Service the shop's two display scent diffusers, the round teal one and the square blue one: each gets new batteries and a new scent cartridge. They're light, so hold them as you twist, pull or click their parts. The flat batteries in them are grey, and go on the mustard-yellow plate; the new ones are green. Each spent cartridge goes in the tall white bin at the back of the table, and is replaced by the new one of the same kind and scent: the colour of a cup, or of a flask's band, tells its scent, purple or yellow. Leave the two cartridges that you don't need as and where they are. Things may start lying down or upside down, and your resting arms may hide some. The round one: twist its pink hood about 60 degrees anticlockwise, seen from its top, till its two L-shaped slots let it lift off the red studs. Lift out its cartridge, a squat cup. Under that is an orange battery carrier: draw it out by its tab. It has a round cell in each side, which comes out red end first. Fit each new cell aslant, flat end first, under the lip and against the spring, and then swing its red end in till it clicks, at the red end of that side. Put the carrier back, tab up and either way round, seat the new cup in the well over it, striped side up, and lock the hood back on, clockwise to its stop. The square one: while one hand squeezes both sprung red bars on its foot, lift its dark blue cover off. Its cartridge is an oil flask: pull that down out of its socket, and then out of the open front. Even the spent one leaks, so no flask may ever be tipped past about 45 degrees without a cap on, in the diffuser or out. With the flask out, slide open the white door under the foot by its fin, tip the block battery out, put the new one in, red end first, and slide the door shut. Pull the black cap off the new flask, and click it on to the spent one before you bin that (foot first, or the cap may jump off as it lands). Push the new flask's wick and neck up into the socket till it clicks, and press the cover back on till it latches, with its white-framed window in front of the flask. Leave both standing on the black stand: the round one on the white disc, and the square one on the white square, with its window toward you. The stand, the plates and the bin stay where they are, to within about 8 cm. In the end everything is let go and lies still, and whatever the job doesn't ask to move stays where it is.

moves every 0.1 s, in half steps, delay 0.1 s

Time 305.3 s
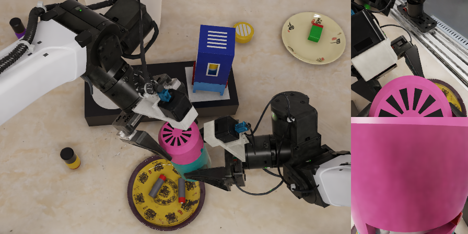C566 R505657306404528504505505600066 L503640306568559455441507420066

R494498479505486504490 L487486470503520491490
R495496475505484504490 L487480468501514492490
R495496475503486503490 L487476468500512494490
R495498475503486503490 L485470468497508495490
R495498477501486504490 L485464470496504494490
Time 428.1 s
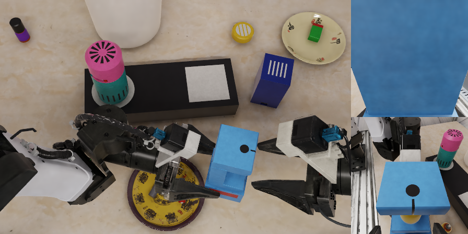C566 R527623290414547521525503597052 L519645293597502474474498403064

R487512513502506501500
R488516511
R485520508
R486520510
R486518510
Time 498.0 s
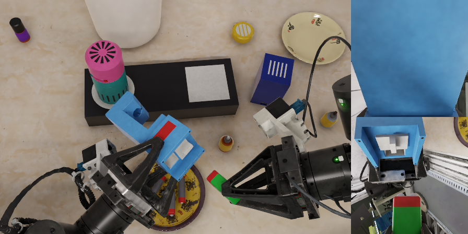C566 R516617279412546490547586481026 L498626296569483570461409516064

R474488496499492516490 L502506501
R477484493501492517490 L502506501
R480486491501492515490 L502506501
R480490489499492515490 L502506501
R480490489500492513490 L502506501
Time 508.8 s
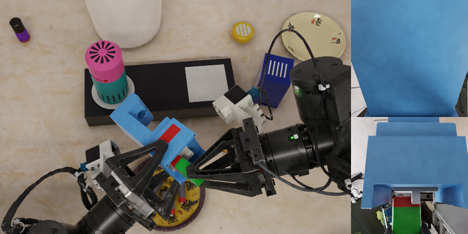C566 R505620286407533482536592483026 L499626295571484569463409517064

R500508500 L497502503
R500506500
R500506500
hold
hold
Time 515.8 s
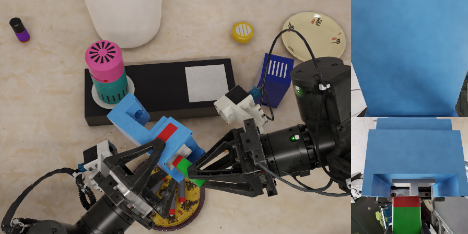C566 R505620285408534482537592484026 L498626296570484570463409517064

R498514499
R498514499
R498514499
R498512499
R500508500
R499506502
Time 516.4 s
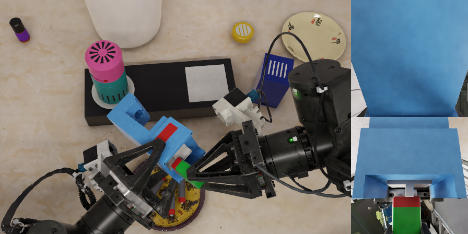C566 R505621285408534482537591483026 L498626296570484570463409517064

R501504503
hold
hold
hold
R500500500499502502490
R499500497
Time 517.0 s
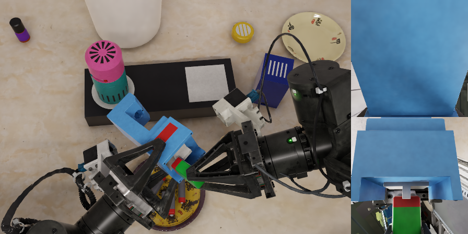C566 R505622285408535482537591483026 L498626296570484570463409517064

R493502502
R489502509
R482504515
R481508519
R485508514
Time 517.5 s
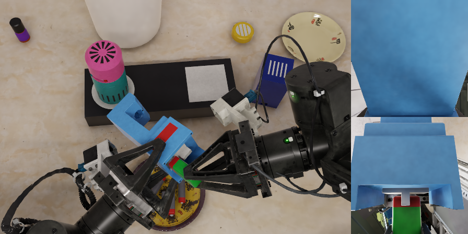C566 R503623286408534483537591482026 L498626296570484570463409517064

R487506515
R488504517
R488506517
R486506518 L503496499
R485508520 L505494497
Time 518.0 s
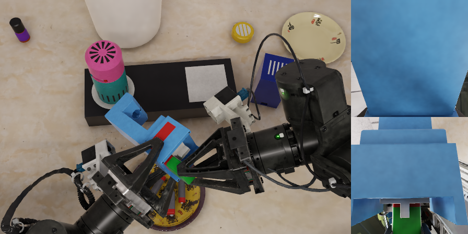C566 R502624287408534482537591482026 L497627296569485571463409517064

R485508520 L506494496
R486506516 L508492494503504497490
R489504515 L509488490503506497490
R489502513 L511488491504508495490
R489502513 L511488491503508497490
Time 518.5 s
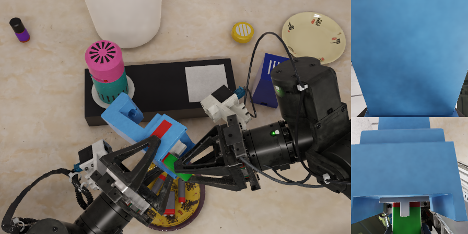C566 R501625288408533482537591481026 L496628297567486573463408516064

R489502513 L511488491503508497490
R489502513 L509488490503508497490
R489502513 L511488491503508497490
R489502513 L509488490503508497490
R489502513 L509488490503508497490
R489502513 L509488490503508497490
R489502513 L511488491503508497490
R489502513 L509488490503508497490
R489502513 L511488491503508497490
R498498508 L509488490503508497490
R506494502 L511488491503508497490
R512492496 L509488490503508497490
R515490492 L509490492503506497490
R515492492 L506494496
R509496497
R511498497 L498504506499494502490
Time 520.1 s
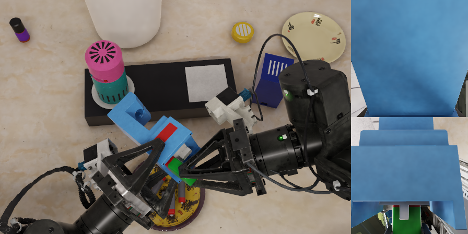C566 R502623286407533482536592482026 L498626295571483568462409517064

R511498497 L495506509497492503490
R516496495 L494508511497492503490
R516496495 L492508510497492503490
R512498496 L490512511497492503490
R509500499 L490514511497492503490
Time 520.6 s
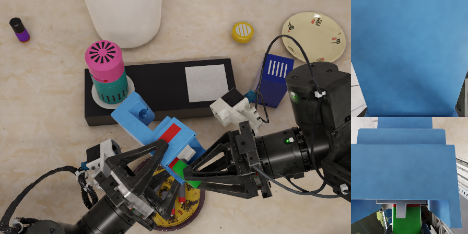C566 R504622285407533482536592483026 L499625295571482568461409517064

R506498500 L490514511497492503490
R506498500 L491514510497494503490
R504496501 L494512506499496504490
R504496499 L496512505
R503494499 L497512501
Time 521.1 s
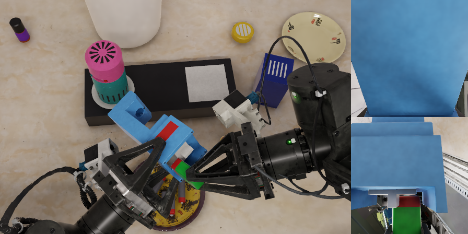C566 R505623285408534483537591482026 L498625295570482570461409516064

R501492498 L497512501
R498492499 L498510499
R498492499 L498508499
R498492499 L498506499
R498492499 L500504500
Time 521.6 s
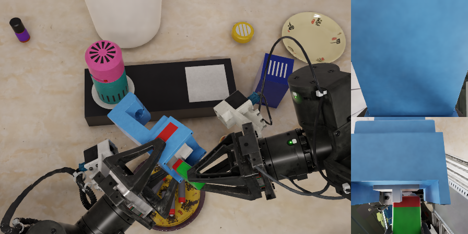C566 R505623285408534482537591482026 L498626295570483570462409516064

R497494501
R499496502
hold
hold
hold
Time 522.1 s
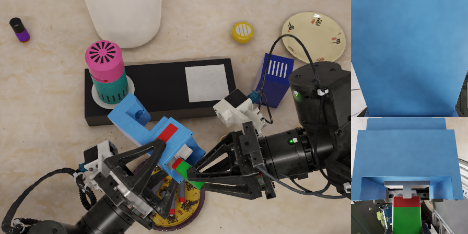C566 R505622285408534482537591482026 L498627295570484570463409516064

L500496500
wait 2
R503502503499500497490
R506502506
R504502506
R504506501
R503508499
R501506498
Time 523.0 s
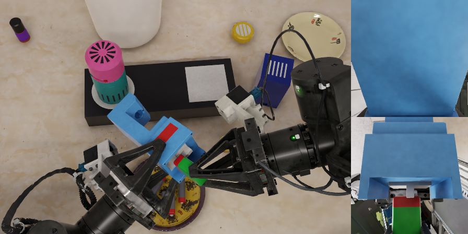C566 R506621286408534483537591483026 L498627296570484570463409516064

R500506500
R500506500
R500504500
hold
hold
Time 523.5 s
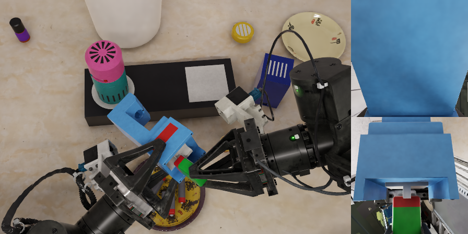C566 R506622286408534482537591482026 L498627296570484570463409516064

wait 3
R496504507
R490506511502498501490
R486508516
R483508520
R481504519508500502490
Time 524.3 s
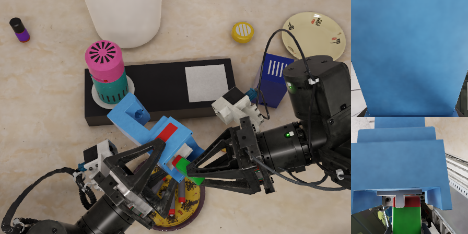C566 R505623287408535480538590480026 L498627296569484570462409516064

R481504519508500502490 L501498496
R483504520506502502490 L504498495
R483506520506502500490 L507498492
R482508522506502500490 L508498490500506500490
R480510523506504500490 L510496489500508500490
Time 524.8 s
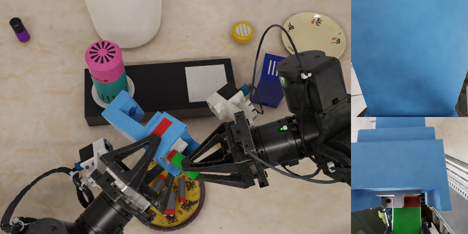C566 R503624289408533479537591481026 L497627298566484573462409515064

R482508522509504499490 L511496487500508500490
R485506520509506499490 L513496487502510501490
R488508523509508497490 L513498485502510501490
R488508523509508497490 L513498485502510501490
R488508523509508497490 L513498485502510501490
R488508523509508497490 L513498487502510501490
R488508523509508497490 L513498487502510501490
R488508523509508497490 L513498485502510501490
R488508523509508497490 L513498487502510501490
R488508523509508497490 L513498487502510501490
R488508523509508497490 L513498487502510501490
R488508523509508497490 L513498485502510501490
R488508523509508497490 L513498485502510501490
R495504515509508497490 L513498487502510501490
R502500507509508497490 L513498487502510501490
R500500506509508497490 L513498485502510501490
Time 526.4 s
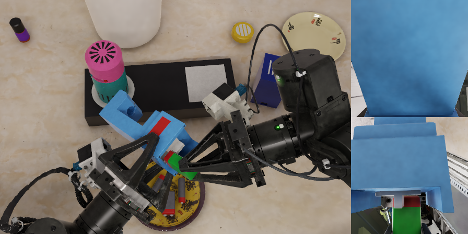C566 R502624288408532477537591480026 L496627298566484574462409515064

R503500503509508497490 L513498487500508500490
R506500502509506497490 L507500492
R506502502509506497490 L505502497
R508502501509506497490
R506502500509506497490 L499504504
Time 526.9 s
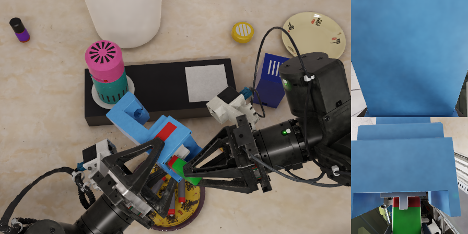C566 R504622286408532477537591481026 L498626295570483569462409516064

R509502499509506497490 L495504509
R507502498509506499490 L494504513498492499490
R506506502507506498490 L491504514498492499490
R503508503505506497490 L489506515497490501490
R503512505503504497490 L488508517497488501490
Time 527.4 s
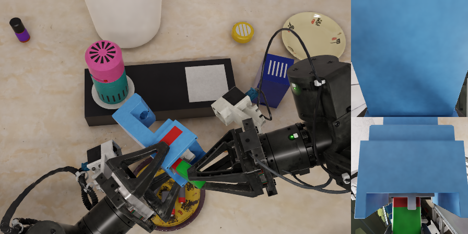C566 R505620285408533479537591483026 L500625294573483567463409517064

R503512505503504497490 L488506517497488501490
R503512505503504497490 L488506517497488501490
R501512504 L489504513498490499490
R501510503 L492504510498494499490
R502510501 L496502505
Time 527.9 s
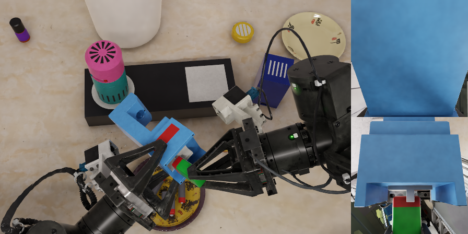C566 R505621285408534480537591483026 L499626295570484569463409517064

R501506498 L497498503
hold
hold
hold
R498496499
R498494499497500501490
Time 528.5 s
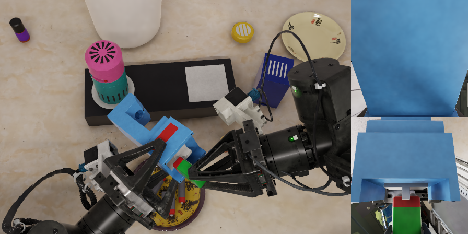C566 R505622286408535481538591484026 L498626296570484570463409517064

R498494499
R499494497
R499496497
R499496497
R499496497
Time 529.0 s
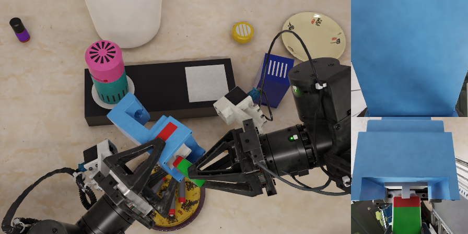C566 R505622286408534482537591483026 L498626296569484570462409517064

R499496497
hold
hold
hold
hold
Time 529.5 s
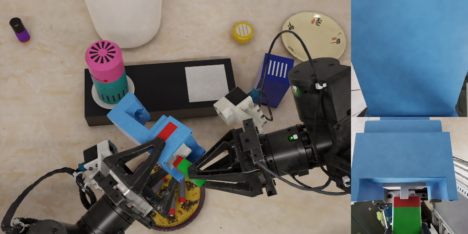C566 R505622286408534482538591482026 L498626296569484570462409517064

hold
R500494500500496500490
R498490499500492500490
R498490499500492500490
R499496497500494500490
R501502496
R501504496
R501504496
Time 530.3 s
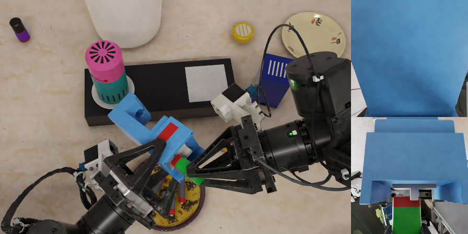C566 R505620286408534479537591484026 L498626296570484570462409517064

hold
hold
hold
hold
hold
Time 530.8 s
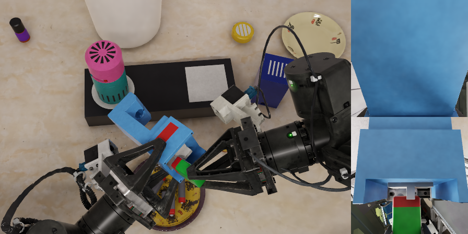C566 R505621285409534478538591483026 L498626296570484570462409517064

hold
R501498503
R503500503
R497502509
R491506514
R486506516
R483504520
R487500515
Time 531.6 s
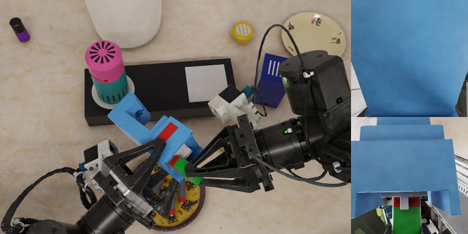C566 R504622287409535477539590482026 L498626296569484570462409517064

R487500519
R485502520 L504498495
R485502520 L506498494
R482504522 L506496494
R482504523 L509496492502506501490
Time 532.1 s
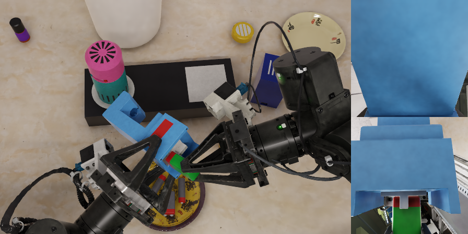C566 R503623288409533476538591481026 L497627297567484572462409516064

R481506525505504497490 L509496490502506501490
R484506522507504498490 L510496489502508501490
R487506521507506498490 L513496487502510501490
R489504520509506497490 L513496485502510501490
R489504522509506497490 L513496485502510501490
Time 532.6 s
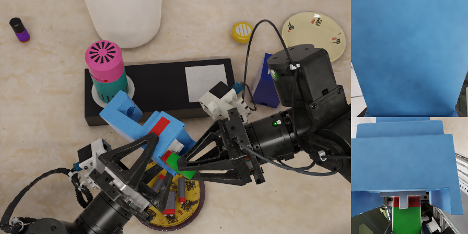C566 R502623289409532474538590480026 L496627298566485574461409515064

R489506522509506497490 L513496485502510501490
R489506522509508497490 L513496487502510501490
R491506522511508497490 L513498487502510501490
R491506522511508497490 L513498487502510501490
R493506523511508497490 L513498487502510501490
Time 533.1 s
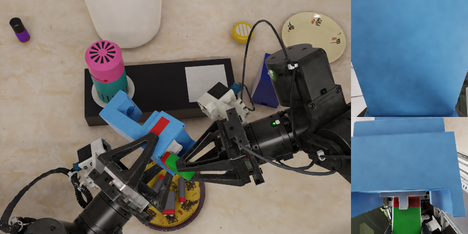C566 R501623288409532473538590479026 L496627298566484574461409515064

R492506525511508497490 L513498487502510501490
R492506525511508497490 L513498487502510501490
R492506525511508497490 L513498487502510501490
R492506525511508497490 L513498487502510501490
R499502516511508497490 L513498487502510501490
R505500510511508497490 L513498487502510501490
R505500510511508497490 L513498487502510501490
R511498506511508497490 L512498489502508501490
R511500504511508497490 L509500492
R512500502511508497490 L506500496
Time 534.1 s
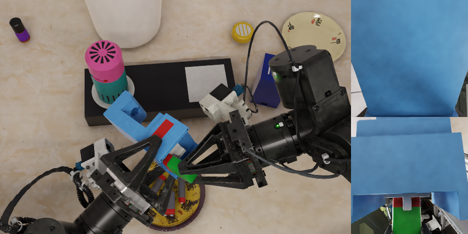C566 R502622287409532473538590480026 L497626297568484571462409516064

R514502502509506497490
R515506501508506496490 L496500507
R516506501508506496490 L494500513500492500490
R516506503506508496490 L491502514500490500490
R513508504506508496490 L491502516498490499490
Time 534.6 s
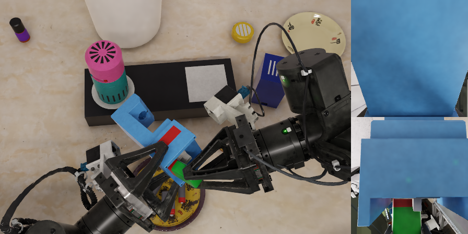C566 R504620285409532474537591482026 L499626294572483567463409518064

R511508506506508496490 L486502516498488499490
R509508505503506497490 L486502516498488499490
R509508505503506497490 L487502515498488499490
R509508505503506497490 L487502515498490499490
R508508502 L487502513498490499490
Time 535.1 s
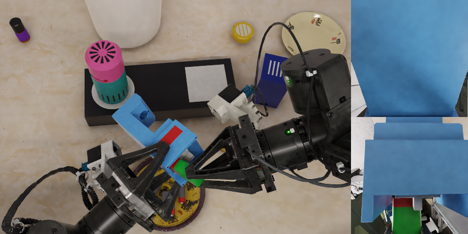C566 R504620285409533476538591483026 L500626294572483567463409517064

R506508500 L491502510498494499490
R503510499 L494500506
R501508498 L497500503
R499506496
R499502496
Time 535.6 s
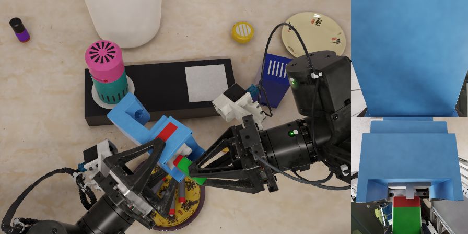C566 R506621286409535479539591484026 L498626296569484570462409516064

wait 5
R499500496497496503490
R500504494494496504490
R500502494494496504490
R499500497496496505490
R498494499
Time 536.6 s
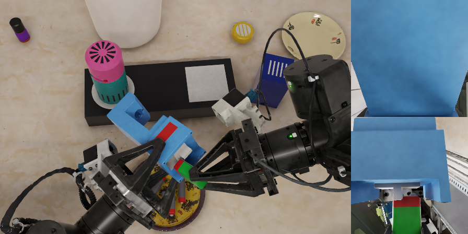C566 R506623285409535477539590482026 L498626296570484570462409517064

R497494501
R497494503
R497496503
R499496504
hold
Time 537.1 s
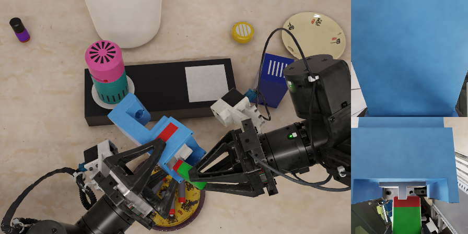C566 R506622285409533476537591483026 L498626295570484570462409517064

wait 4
R500500500503502497490
R501500503504504495490
R496502507504504495490
R492504512503504497490
R486506516
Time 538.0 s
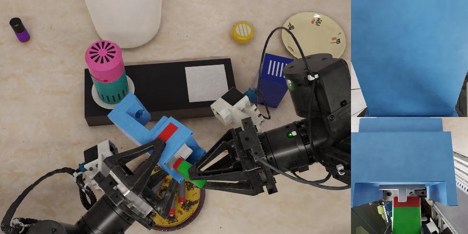C566 R505622285409533477537591482026 L498626295570484570462409517064

R482508522
R486506516
R484506516505502497490
R484506516505502497490 L501498496
R484508516505502497490 L504498495
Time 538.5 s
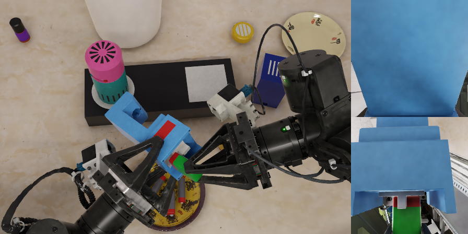C566 R504623288408533477537591480026 L497627297568485572462409516064

R482508517505502497490 L504496493
R481508519508502496490 L507494492503506499490
R480508521508504496490 L508494490503506499490
R482506522509504497490 L509492490503506499490
R486506523512506496490 L509492490503506497490
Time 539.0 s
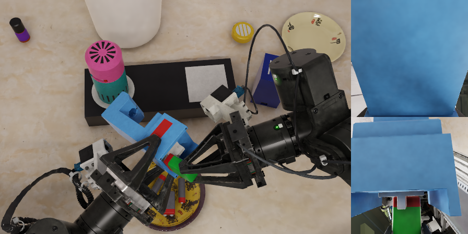C566 R502624288409531474537591479026 L497627298567486573463409516064

R488504523512508496490 L510492489503508497490
R487504525512508496490 L510490489503508497490
R487506525512508496490 L509492490503506499490
R489506526515508494490 L509492490503506499490
R489506526515508494490 L509494490503506499490
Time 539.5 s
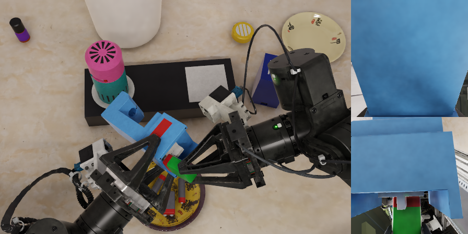C566 R502624287409530473536591479026 L496627298567485573462409516064

R489506526515508494490 L509494490503506499490
R489506526513508494490 L509494490503506499490
R489508526515510494490 L507494492503506499490
R489508526515510494490 L507496492502506501490
R489508528515510494490 L509496492502506501490
R489508528515510494490 L509496492502506501490
R489508528515510492490 L509496492502506501490
R489508528515510492490 L509496492502506501490
R489508528515510492490 L509496492502506501490
R491508528515510494490 L509496492502506501490
R491508528515510494490 L509496492502506501490
R491508528515510492490 L509496492502506501490
R497504522515510492490 L509496492502506501490
R503500516515510492490 L507496492
R508496509515510492490 L507496492
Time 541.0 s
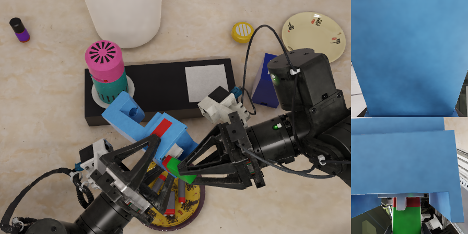C566 R502623287409530472536591478026 L497627297567484572461409516064

R510496508515510492490 L506498494
R508496507515510494490
R508496509515510494490 L498506506
R510496509515510494490 L494508511499492504490
R510498508513508494490 L492510512498492506490
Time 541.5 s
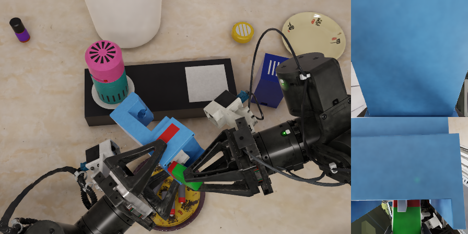C566 R504622284409530472536591479026 L499625295571482568461409517064

R510498509513508494490 L489512513496490505490
R509500511513508494490 L489512515496490505490
R506498513512508496490 L486510516497488503490
R504494512511506497490 L486508516497488501490
R504494512511506497490 L486506516497488501490
